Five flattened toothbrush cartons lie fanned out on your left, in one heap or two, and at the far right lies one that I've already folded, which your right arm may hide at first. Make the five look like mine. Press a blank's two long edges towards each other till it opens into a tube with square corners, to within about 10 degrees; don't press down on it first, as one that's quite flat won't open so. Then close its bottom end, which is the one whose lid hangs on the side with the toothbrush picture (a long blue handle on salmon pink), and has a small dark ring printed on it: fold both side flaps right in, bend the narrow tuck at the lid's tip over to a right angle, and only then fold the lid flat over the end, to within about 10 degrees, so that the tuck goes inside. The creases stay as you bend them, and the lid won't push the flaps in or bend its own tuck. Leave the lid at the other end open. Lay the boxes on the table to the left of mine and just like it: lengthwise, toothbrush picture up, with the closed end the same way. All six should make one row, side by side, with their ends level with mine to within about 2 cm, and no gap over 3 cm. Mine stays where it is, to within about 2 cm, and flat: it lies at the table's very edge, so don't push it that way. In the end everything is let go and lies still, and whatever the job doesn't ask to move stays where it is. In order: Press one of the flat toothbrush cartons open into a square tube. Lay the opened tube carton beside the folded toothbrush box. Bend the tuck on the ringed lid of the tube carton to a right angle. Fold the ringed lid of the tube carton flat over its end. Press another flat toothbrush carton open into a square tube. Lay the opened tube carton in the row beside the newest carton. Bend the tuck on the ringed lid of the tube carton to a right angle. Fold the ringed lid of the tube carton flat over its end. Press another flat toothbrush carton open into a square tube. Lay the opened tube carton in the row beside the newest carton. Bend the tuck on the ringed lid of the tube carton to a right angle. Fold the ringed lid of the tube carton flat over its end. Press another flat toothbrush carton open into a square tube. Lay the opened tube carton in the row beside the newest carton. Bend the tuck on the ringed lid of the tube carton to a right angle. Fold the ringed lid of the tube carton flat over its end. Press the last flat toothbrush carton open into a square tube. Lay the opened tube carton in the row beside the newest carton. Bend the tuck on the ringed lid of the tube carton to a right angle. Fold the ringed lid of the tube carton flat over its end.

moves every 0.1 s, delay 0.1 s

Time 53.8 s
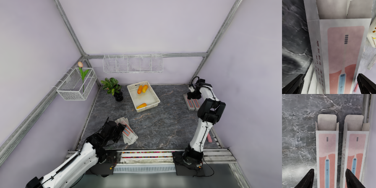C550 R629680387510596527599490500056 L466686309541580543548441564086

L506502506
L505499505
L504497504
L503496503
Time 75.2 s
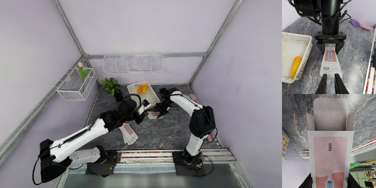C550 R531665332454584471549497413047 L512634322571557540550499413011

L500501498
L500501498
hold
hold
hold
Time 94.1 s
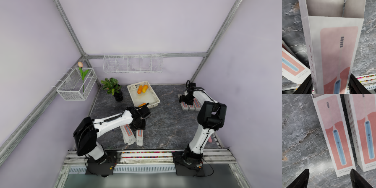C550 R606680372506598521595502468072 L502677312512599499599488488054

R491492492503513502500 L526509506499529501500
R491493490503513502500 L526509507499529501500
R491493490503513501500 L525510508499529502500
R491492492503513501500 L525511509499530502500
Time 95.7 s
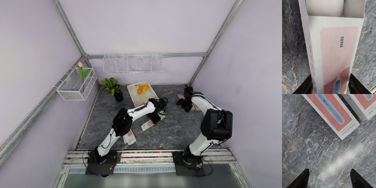C550 R595677356507598519570509429072 L529689328506599490550488414054

R493495489501513501500 L503519496497502502500
R493496488501513501500 L504513497498501501522
R493496488501514501500 L504511497498501500522
R493497486501514501500 L502497498500501498512
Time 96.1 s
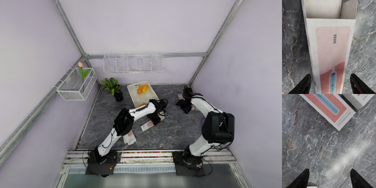C550 R592676352507598519562511422072 L530690329507599490550488414074

R493496487501513501500 L501483499501500496500
R495497490500510501500 L500481499502500495500
R496497491500510500500 L497468497505500492500
R496498490500509500500 L495455494507499488500
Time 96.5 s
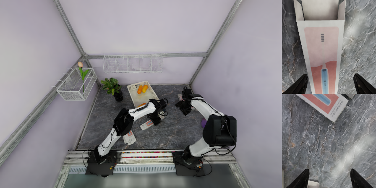C550 R590676350507598519555512417072 L529688328508599491549488414075

R495498489500509500500 L496449495509499486500
R483499488500507500500 L489455493511499484500
R471501488500505499500 L481468491511498485500
R460503486500504499500 L472479488510498486500
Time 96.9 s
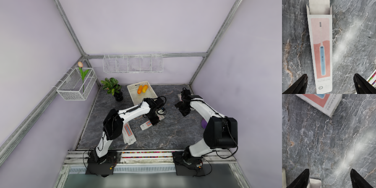C550 R583676346507598519552512415072 L521675322520598499548489413075

R472502490500504499500 L483485496509498488500
R474501491501506499500 L486484499510498486491
R472502491501506498500 L482485499511498486491
R465503488501505498500 L471486494512498486494
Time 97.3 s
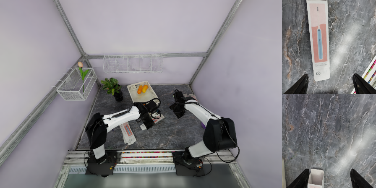C550 R572677343507598518552512415072 L513672317528596505547491412067

R473502491501504498500 L480484499510498487500
R475501492501506498500 L483482501511498486500
R473502492501506498500 L481485500512498486500
R465503490501505498500 L470488493511498486500
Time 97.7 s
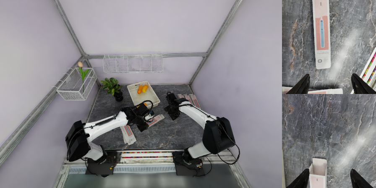C550 R560678340506598519552513415072 L503668313538592513548493412067

R474504492500504498500 L479487497510499489500
R475505492499505498500 L481484499511499487500
R473507493499506497500 L479487497510499487500
R467506492500505497500 L471490492510499487500
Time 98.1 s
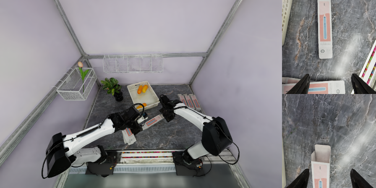C550 R552679336506598518551512415072 L496665310545587521548496412067

R472503495500504498500 L479488494508499489500
R478501497501505498500 L486488496508500489500
R482501499501506497500 L488493497506500491500
R483502498501505497500 L486496496505500492500
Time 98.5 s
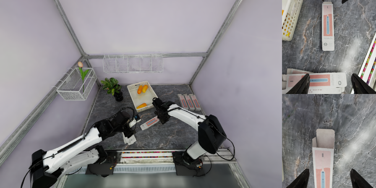C550 R541680333506598518551513415072 L487662307553580529549499413067

R485503498500504497500 L489494496505500492500
R490502498500504497500 L491495497504501493500
R492501500500503497500 L493498497503501495500
R493501500500503497500 L494500497502501496500
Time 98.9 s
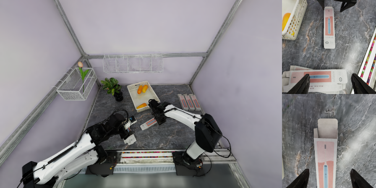C550 R537681332506598518550513414072 L484660306557575532550500413067

R493501500500502497500 L494500496502501497500
R493502499500502497500 L493500497502500496500
R493502499500502496500 L493500497502500496500
R496501500500502496500 L495502498502500497500
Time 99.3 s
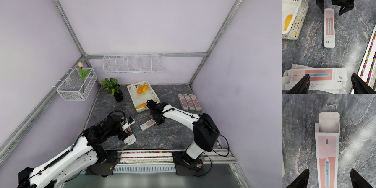C550 R534681331506598518550513414072 L481659304559573534550500413067

R499501501500502497500 L498502499
R502500501500502497500 L501503500
R502500501500502497500 L501503501
R502501501500502497500 L501503501
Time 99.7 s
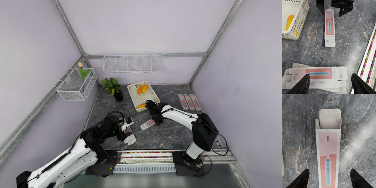C550 R533681331506598518549513414072 L481659304560573534549501413067

R502501501500502497500 L501503501
R502501501500501497500 L502501501
L502497502
L503496503
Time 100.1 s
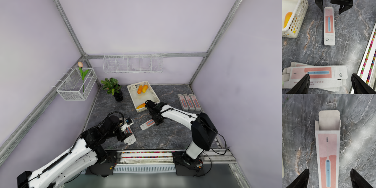C550 R534682332509598518548512413072 L481660303560573534549500413067

L502497502
L501499501
hold
hold
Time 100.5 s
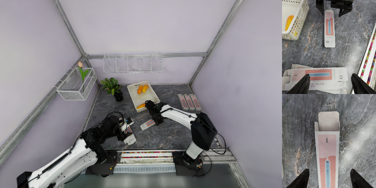C550 R534682332509598518548511413072 L481659304561572535549500413067

hold
R497514503496499497500
R494529505493499494500
R494532505492499493500
R498529501493499494500
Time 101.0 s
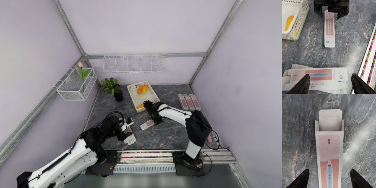C550 R532690333516598511549502413072 L481659304561571535549500413067

R500520500495499495500
R500510501497499497500
R500506500
R501502498
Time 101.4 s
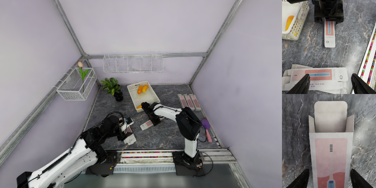C550 R532694333519598509549498413072 L481659304561571535549500413067

R502500498
R502500498
R502500498
R502500498499500500467
R501500499499500500467
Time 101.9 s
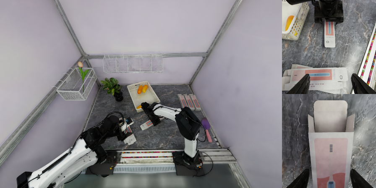C550 R532694333519598508549498413057 L481659304561571535549500413067

R501500499499500500483
R501501499500500500492
R501500500500500500492
R500501500500500500492
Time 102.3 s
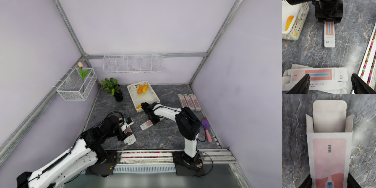C550 R532694333519598508549497413048 L481659304561571535549500413067

R500490500503500503490
R500479500505500505490
R500471500501500511490 L509492505502500497500
R499467500497500517490 L519485510504500493500
R498469497491499520490 L528477515506500489500
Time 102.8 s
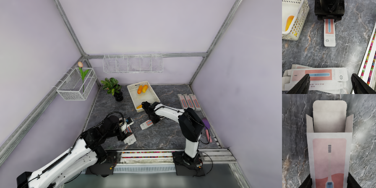C550 R532688333512599509549502413047 L482658305562570536549501413067

R497471496488499522490 L534470519508499486500
R493470495487498524490 L536466520509499485500
R490468494487497525490 L537460522510499484500
R490466493487497526490 L538457523511498483500
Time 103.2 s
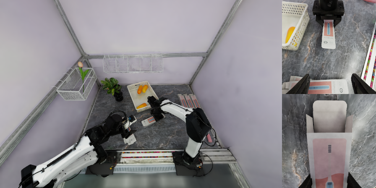C550 R533681334492599494547499412047 L492655310568562538548500412067

R490465492487497526490 L538454524511498482500
R490464491487497526490 L538453523511498482500
R490463491487497527490 L537453523511497482500
R490464492487497527490 L537453522511497481500
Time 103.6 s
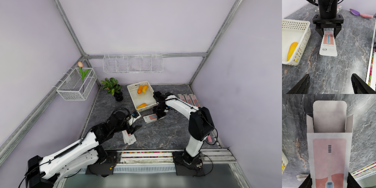C550 R533674334474595483548498412047 L500649315574552542548501413067

R490466491486497527490 L537453522512498481500
R490476491489498520490 L527460517509498485500
R491486491492498513490 L518466512507498488500
R492493492495498508490 L511472507505498491500
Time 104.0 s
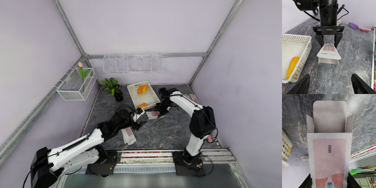C550 R533667333458587474549497413047 L507643319579542545549501413067

R493494496497499506490 L508478505504498493500
R494495498498499505490 L507481504503498495500
R494496499499500505490 L506482503503499496500
R495497500499500504490 L505486503503499496500
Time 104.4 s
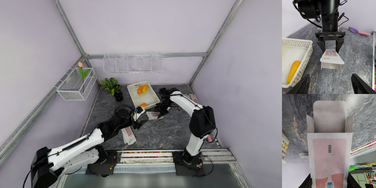C550 R531665332455585471550497413047 L509638320581537547550502413067

R497498500 L503492503
L501499501
hold
hold
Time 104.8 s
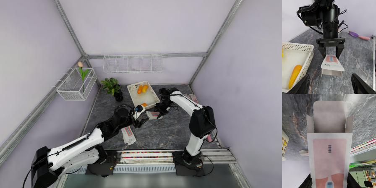C550 R531665332453583471550498413047 L509637321581534548550502414067

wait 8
L503510501498500503500
L505519502496500505500
L509525504495501507500
L510524506495500507500
L509515506496500505500
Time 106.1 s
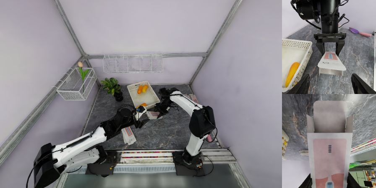C550 R531665332453583471550498413047 L512645321578543545550500413067

L508505505498500503500
L505496504
L503495503
L501496502500500500460
